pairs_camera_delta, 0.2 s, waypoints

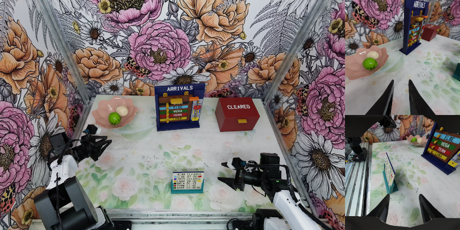R 210 237 793, -85 -3 53, 38 -74 56, 61. L -287 111 831, 61 -30 73, 75 51 -41, 26. Camera 887, 2 -65 -76

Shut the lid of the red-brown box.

R: position x=-6 y=+13 z=-9 rotation rx=-2.8 ry=-3.4 rz=-0.5 grip=+1 | L: position x=+0 y=+0 z=+0 grip=+1
